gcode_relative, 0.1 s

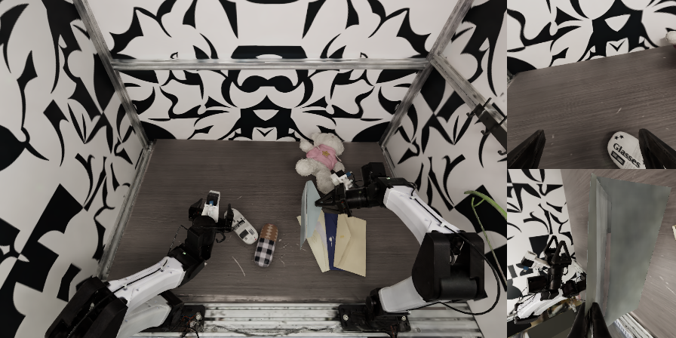R 297 -155 193, 13 87 -47, -11 -46 -88, 1. L 313 187 158, 96 -9 -27, -13 -98 -15, 88. Camera -123 66 904, 62 -1 -78, 0 -100 1

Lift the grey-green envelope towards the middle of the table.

T1 G91 G1 X5.4 Y10.0 Z0.5 A0.6 B-0.1 C0.1 S0.0
